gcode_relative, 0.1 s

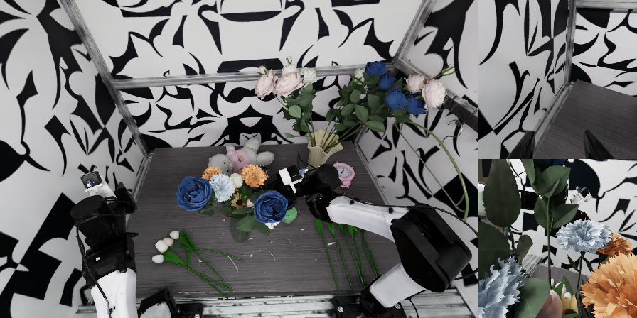R 237 18 317, -24 97 10, 96 22 17, 37. L 278 436 326, 88 41 -23, 43 -90 0, 41. Camera -75 68 824, 67 0 -74, -4 -100 -3

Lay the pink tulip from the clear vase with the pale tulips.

T1 G91 G1 X-1.4 Y5.7 Z-0.6 A0.0 B-0.4 C-0.1 S43.2
T2 G91 G1 X0.0 Y0.0 Z0.0 A0.0 B0.0 C0.0 S40.2
